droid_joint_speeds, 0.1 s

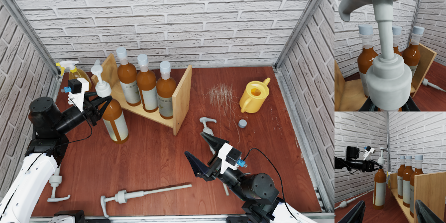R joints 48 37 9 45 -2 2, 193 -93 302, 63 72 29, 76 -65 -4, 70. L joints 1 68 47 10 45 2, 365 190 311, 70 -70 -13, -70 -71 9, 29. Camera -49 -22 892, 52 2 -86, -2 -100 -3

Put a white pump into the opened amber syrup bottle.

[0.00, 0.00, 0.00, 0.00, 0.00, 0.00, 0.20, 0.21, 0.12, 0.16, 0.19, -0.19, -0.09, 1.00]
